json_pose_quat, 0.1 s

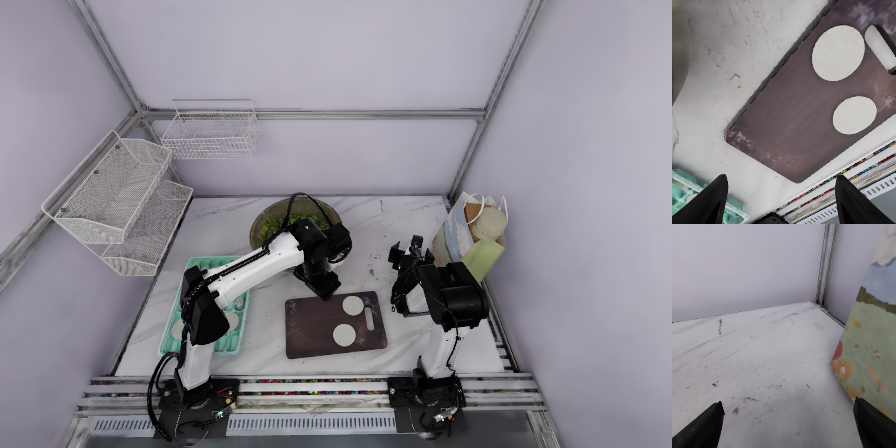R 412 -328 83, 92 -33 -19, -33 -94 2, 93. L 231 -14 152, 1 -2 -100, -68 -73 0, 72. Camera -131 -60 876, 64 -1 -77, -1 -100 0
{"right": {"position": [0.412, -0.328, 0.083], "rotation": [0.116, 0.762, -0.122, 0.625], "gripper": 0.093}, "left": {"position": [0.231, -0.014, 0.152], "rotation": [0.007, 0.930, -0.368, 0.010], "gripper": 0.072}}

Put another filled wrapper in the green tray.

{"left": {"position": [0.212, -0.033, 0.151], "rotation": [0.011, 0.937, -0.348, 0.027], "gripper": 0.079}}
